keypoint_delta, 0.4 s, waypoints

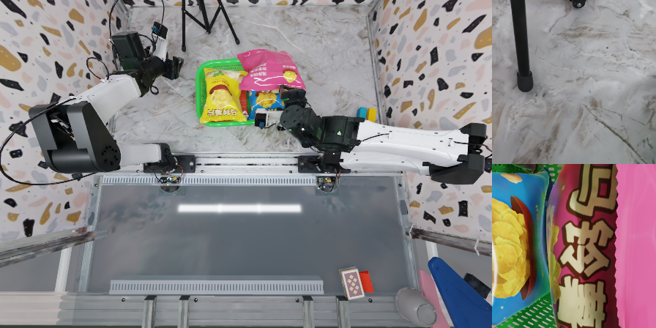R 111 526 304, -30 43 85, -2 -89 45, 77. L -266 569 494, 27 56 78, 91 11 -39, 61. Camera 693, 0 98 18, 100 0 0

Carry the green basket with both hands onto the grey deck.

R526477493466512440470598447 L547464556533533380610549425
